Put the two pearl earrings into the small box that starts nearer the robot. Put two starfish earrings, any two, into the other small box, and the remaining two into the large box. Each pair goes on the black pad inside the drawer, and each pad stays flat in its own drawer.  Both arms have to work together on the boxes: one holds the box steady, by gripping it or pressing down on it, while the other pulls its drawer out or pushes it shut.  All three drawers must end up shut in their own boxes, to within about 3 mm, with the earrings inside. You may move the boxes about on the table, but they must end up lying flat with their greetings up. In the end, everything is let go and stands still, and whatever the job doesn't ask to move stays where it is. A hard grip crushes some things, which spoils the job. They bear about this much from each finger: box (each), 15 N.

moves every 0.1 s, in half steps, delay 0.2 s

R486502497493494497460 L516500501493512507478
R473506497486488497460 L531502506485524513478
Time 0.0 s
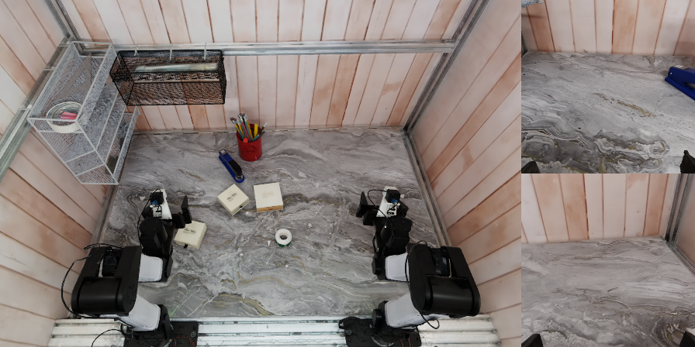C556 R592716372512516598599501488092 L427720372498520598600495503092

R462504495482484495460 L545500508480534521487
R453502496481480494477 L552494512479542522500
R452506497478480493487 L556502510475544524500
R453510499477480494500 L559512505471546525500
R454512497477480494500 L560516502471546525500
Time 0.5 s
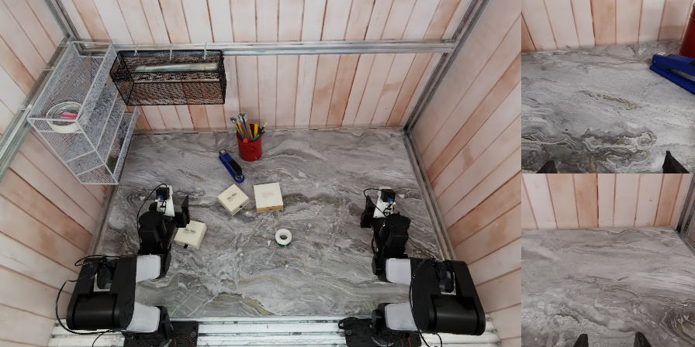C556 R587717370506524597600499494031 L432719373509528596599503490070

R453510496475480493500 L559514501471546525500
R452510494475478493500 L560512500471548525500
R452504494477478494500 L562506498471548525500
R452506494477478494500 L561506497473548524500
R454506493477478494500 L559510493471548525500
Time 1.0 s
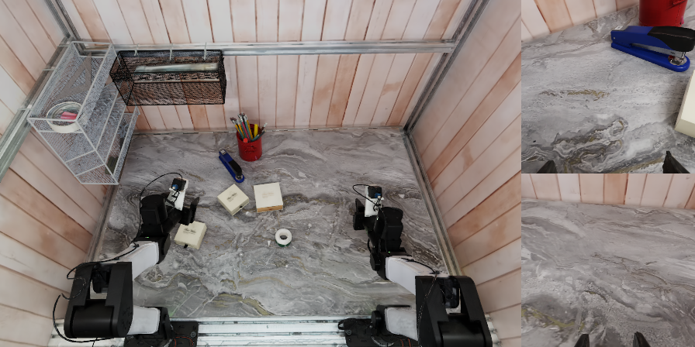C556 R579720369495538592600495507030 L440720376526546585593513465070

R453504491477478494500 L556520490468548524500
R453502491477480494500 L555522489467548526500
R451498493479480495500 L557520487467548523500
R453500491479478495500 L556518486467548523500
R455500492479480495500 L555516484469546522500
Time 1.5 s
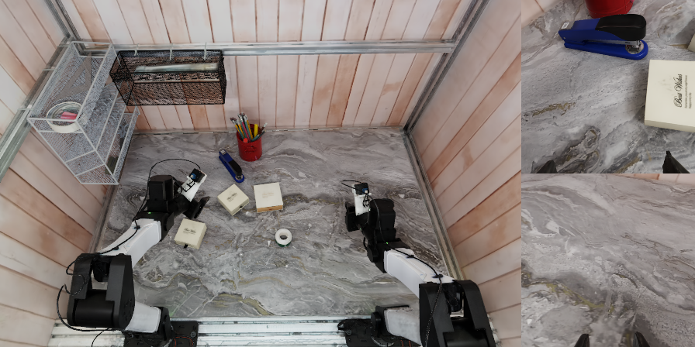C556 R571722368485552584598494520030 L450720378538563568577518439070

R455502492477478494500 L554516482467546523500
R453506491477478494500 L552514481467546523500
R453510489475478495500 L550514480467546523500
R452512487475478495500 L547514477467546523500
R452508487475478495500 L545516474466546521500
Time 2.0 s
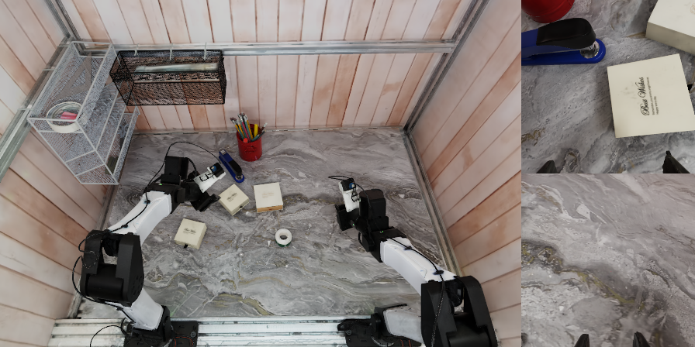C556 R562722367478563574594495533030 L460720381543578546556517419070

R452506487477478494500 L543514475464544522500
R452506487477478494500 L542514473465544524500
R454508486479482495500 L538516471464544525500
R452508487483486497500 L534518469465544527500
R452508487489490498500 L537522469469532522500
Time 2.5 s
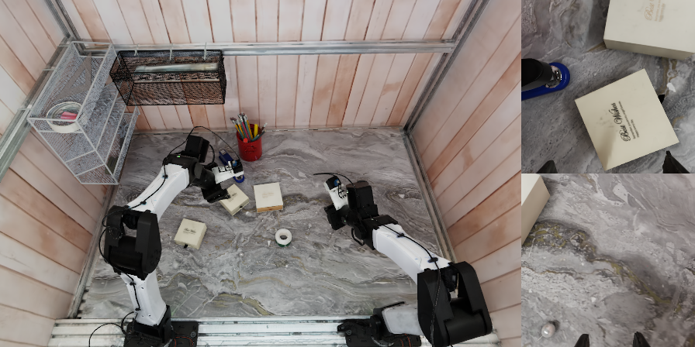C556 R554725365472574561589497545030 L470721383541589522530509405070

R457504491494496499500 L539526468474522515500
R466500497 L536524468479512512500
R475496503 L530520477486506507500
R482494505 L524516486489502505500
R484492509 L519514492491500504500
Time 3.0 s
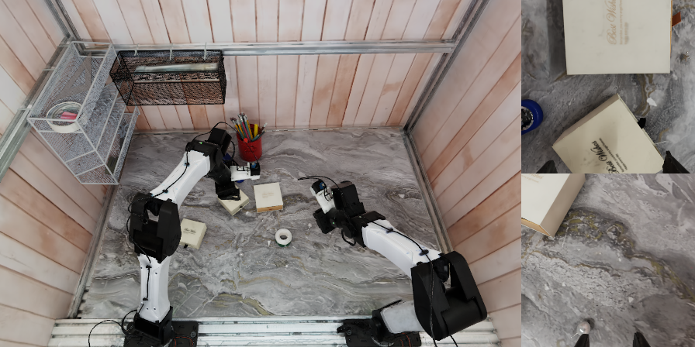C556 R545727362468578554586499552030 L480724383535594505512501401070

R485490510 L517512496491498501500
R484490511 L515512494491498501500
R485490513 L516512491491498501500
R485488513505502504500 L517510493493498500500
R485486513505502504500 L518510495494498502500
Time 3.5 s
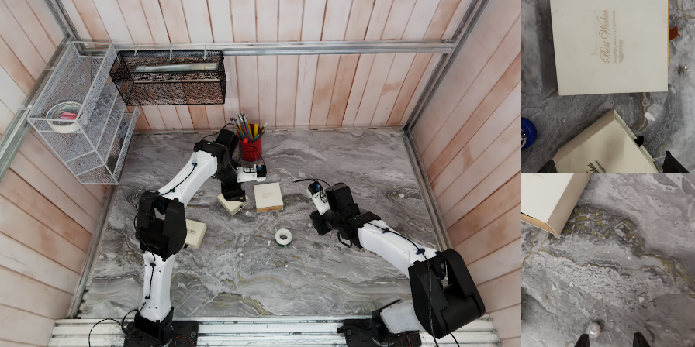C556 R543729361470579553586499551030 L484726383534594504510500401070

R487486514505502504500 L514508495494498502500
R487486514 L508506497494498502500
R490486514 L502506496494496502500
R492484513506502501500 L499504496494496502500
R492484513506502501500 L501504494493498500500
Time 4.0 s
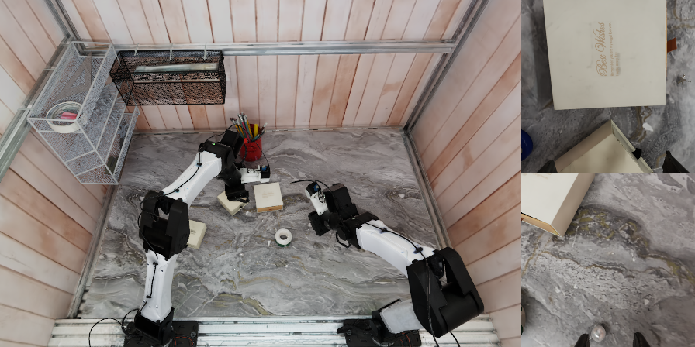C556 R542729361469579553586500551030 L486727382533594503510500401070

R492484513506502501500 L501504494493498500500
R494486512 L501504494494498502500
R497490509 L500504493
R499496506 L500502493
L501500494
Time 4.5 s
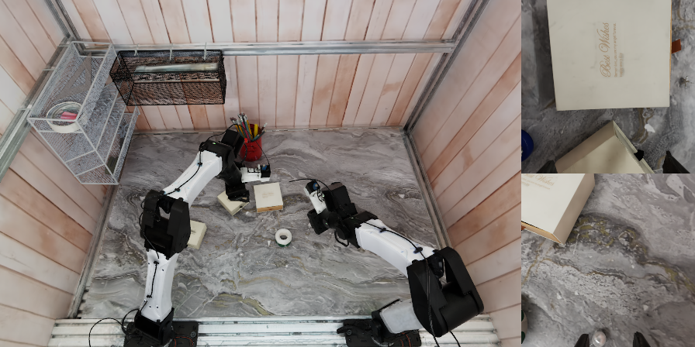C556 R541727362469578554586499550030 L486727383533594502511499401070

hold
hold
hold
hold
hold
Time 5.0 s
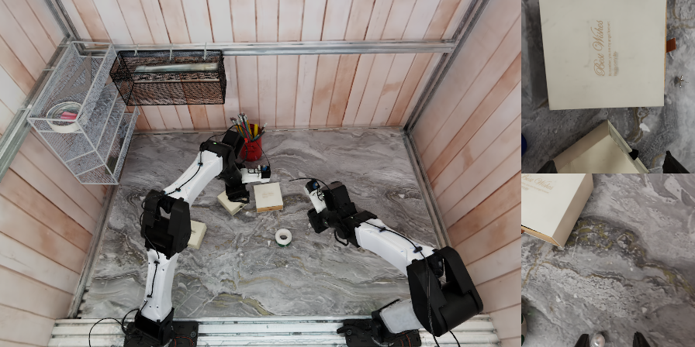C556 R541727363470578555587499550030 L486727382532595501512497401070

L507512503502498499500
L515526504502496499500
L518542505
L517556503500496500500
L509564503
L505564507
L514548510502496499500
L525532512503494501500
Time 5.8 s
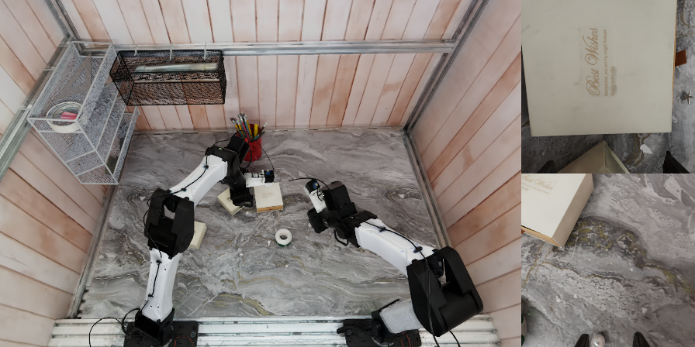C556 R541727363470578555587499550030 L489734381533595500513496401070

L533518506503484501500
L537508501503474501500
L538502503504466499500
L537502504504460499500
L533498506504458499500
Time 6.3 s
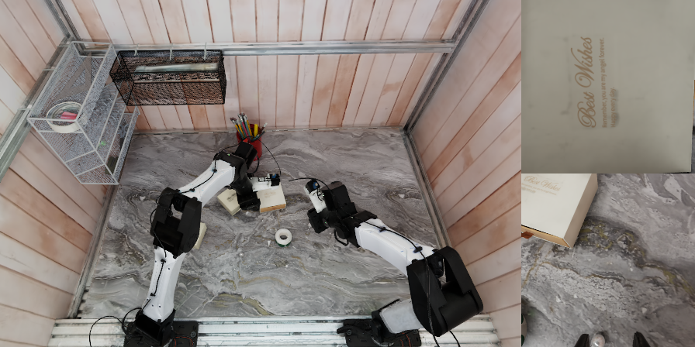C556 R541727363470578555587499550030 L494739381532595502520495402070

L534490511506456498500
L534488513509456499500
L534488513509454499500
L522488514509466499500
L510490515506476498500
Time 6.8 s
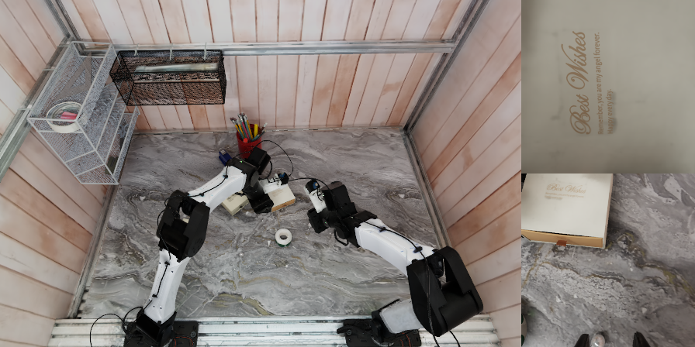C556 R541727363470578555587499550030 L502741379529595508542495409070

L491482511506486498500
L480474506508492497500
L479452505509494499500
L480426506509496499500
L486402515511496498500
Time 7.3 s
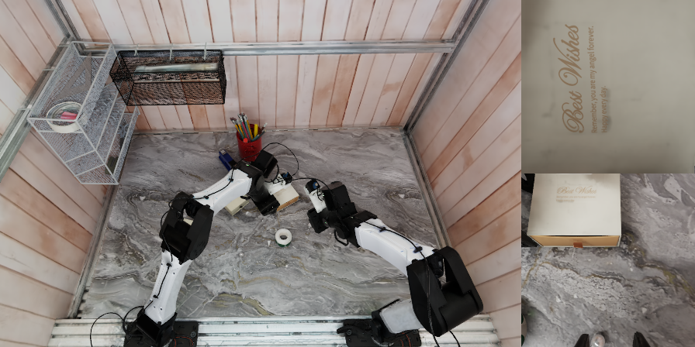C556 R541727363470578555587499550030 L504742377527596510550495414070

L487390516511496498500
R481498508 L493412522512498482500
R465494517 L497442524513500469500
R450492522 L501466526512502458500
R449492525 L513478533513504452500
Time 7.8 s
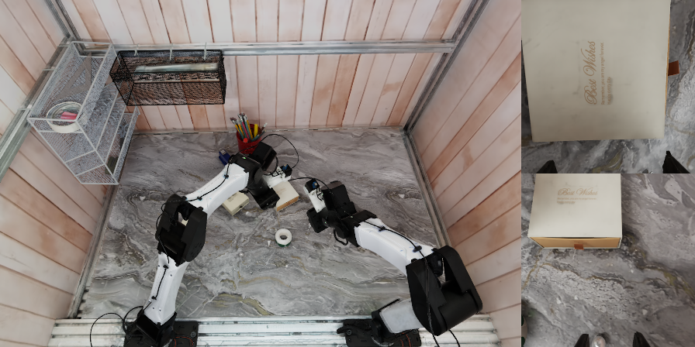C556 R539727363469578555586498551030 L504731379530595513551495414070

R456502521 L527474539517506447460
R465512517497506499500 L536462541520508445460
R481516508496506501500 L534452535521508454460
R487520506497506499500 L531448534521506454469
R491516508 L528444534523506455478
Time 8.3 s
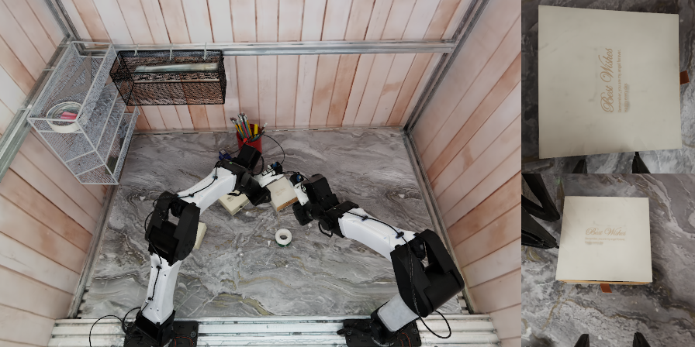C556 R529726368468577555585498552030 L504735381550586513550483415026

R488516508 L526448531521506456500
R492510506 L519450528518504466500
R495510506 L518454526517504469500
R495510506 L517458525517504469500
R493516505 L513466523514504468500
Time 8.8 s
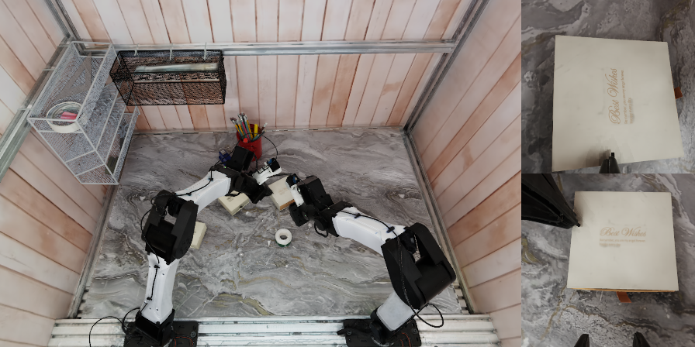C556 R527730369469578554586499551030 L508734385566574516545478413000

R492520503 L510470522514502468500
R494516502 L508470522513502474500
R498510501 L506474515511502480500
R500506500 L504476512510502486500
R502506499 L501482509508502490500
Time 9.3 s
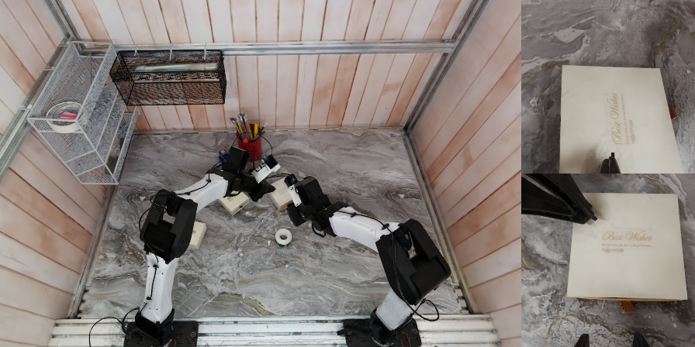C556 R526732370469578555586499551030 L510732388575564518541476412000

R502506499 L498486508507502493500
R503506498 L497488507507502493500
R502506496 L497490507505500494500
R502506496 L498492504505500497500
R502508496 L499490503
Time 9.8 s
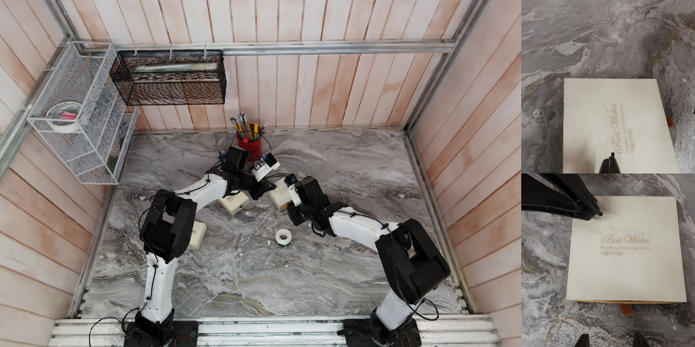C556 R526732371469577555586499550030 L511730389578560519540476412000

R502508496 L501490502
R502508496 L500492500
R504506495 L499492498
R502504496 L499492498
L500492500
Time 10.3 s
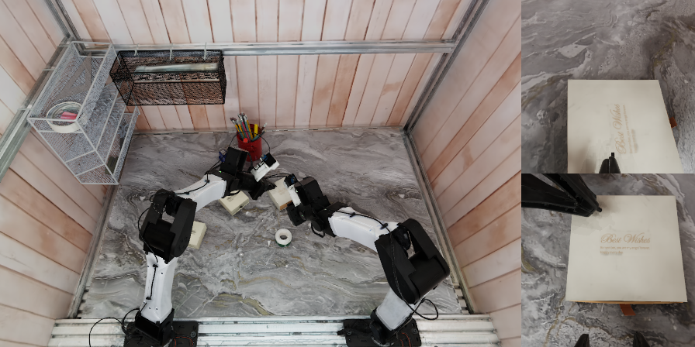C556 R526732371469577555587499550030 L510730389578559519540477411000

L500492500
L500492500
L500494500
hold
hold
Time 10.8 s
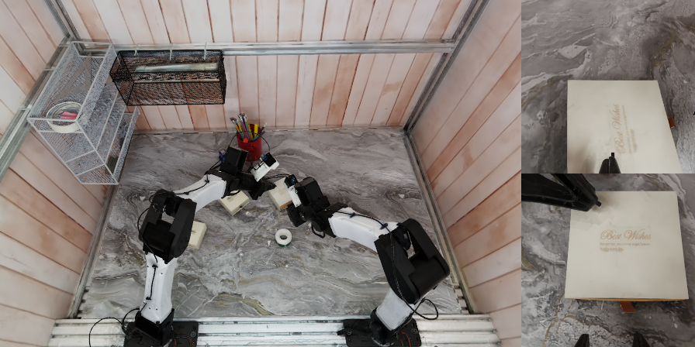C556 R526732370470578555587499550030 L510730389579559520540477411000

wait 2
R502508511 L512508504498500501507
R503518522 L526514509
R506526533 L535522512
R504526541501502502500 L539534517
R498510543505502504500 L526562509495498506500
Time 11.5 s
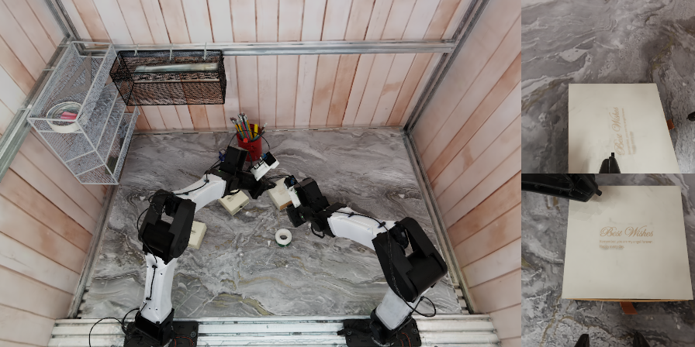C556 R526735370471579554587498550030 L511728390579558520539477411000

R490496541509500506500 L511580505490496510500
R487490534509498506500 L490596500485492517500
R487490531508498504500 L480606492480490524500
R488490525506498505500 L482594491480492521500
R492488523505498504495 L480592489480492521500
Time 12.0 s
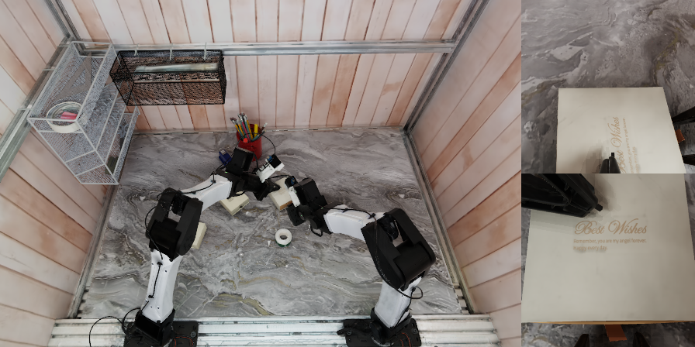C556 R527741374472580554588498548030 L514733390578560518539476411000

R494486519505498504495 L482590488480492521500
R494486519505498504495 L482590488482492520500
R494486516505498504495 L482590488482492520500
R494486516505498504495 L482590488482492520500
R496488515504498502495 L482590488480492521500
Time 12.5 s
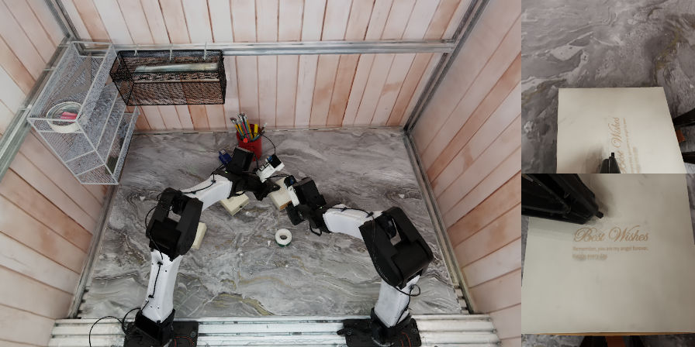C556 R526741375472579554588498548023 L514733390578560518539476411000

R497492509502498503495 L480588489482492520500
R498498504501498502495 L479588490482492520500
R497498502501500502495 L480588489482492520500
R496498501501500502495 L480588489482492520500
R498498501500500500495 L480588489482492520500
